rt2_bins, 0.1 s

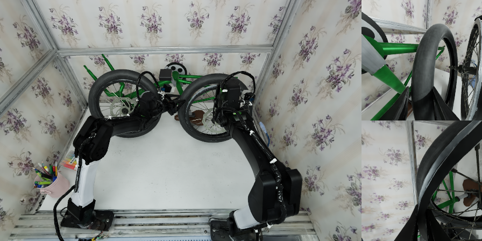R 469 -229 371, 98 -4 -21, -21 0 -98, 15. L 519 -45 248, 60 -80 -1, -80 -60 5, 43. Camera -156 -99 840, 67 5 -74, 8 -100 0

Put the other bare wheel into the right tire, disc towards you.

0 129 129 128 128 128 128 255 128 128 128 128 128 128 255
